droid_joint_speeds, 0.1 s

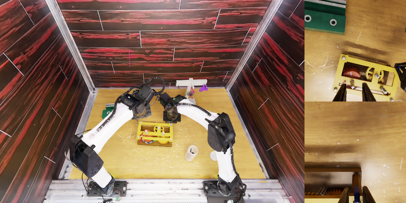R joints 38 121 102 -65 6 41, 355 -50 95, 17 -1 -99, -6 -100 0, 20. L joints -36 93 92 -67 -13 -45, 326 121 229, 45 -3 -89, 18 -98 12, 19. Camera -124 62 885, 63 0 -77, 0 -100 -1

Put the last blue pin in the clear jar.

[0.01, 0.02, 0.03, 0.00, -0.01, 0.01, 0.79, 0.00, 0.00, 0.00, 0.00, 0.00, 0.00, 0.79]
